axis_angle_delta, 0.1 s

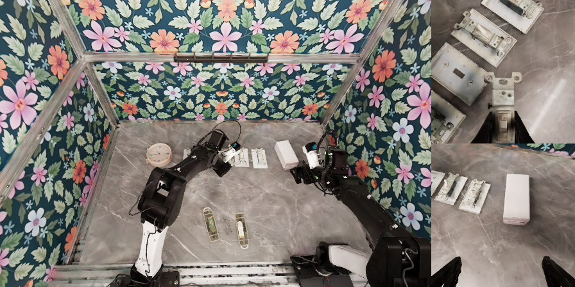R 326 -308 150, 68 12 -72, 17 -99 -1, 91. L 405 -9 78, 24 -46 -86, -87 -50 3, 20. Camera -108 106 923, 61 -8 -79, -11 -99 2

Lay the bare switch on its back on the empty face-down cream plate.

right position: 0.0 0.0 0.0; rotation: -0.29 0.66 -0.69 0.1; gripper: 9.2
left position: 3.8 -0.5 0.0; rotation: -0.01 -0.10 0.99 15.6; gripper: 0.0
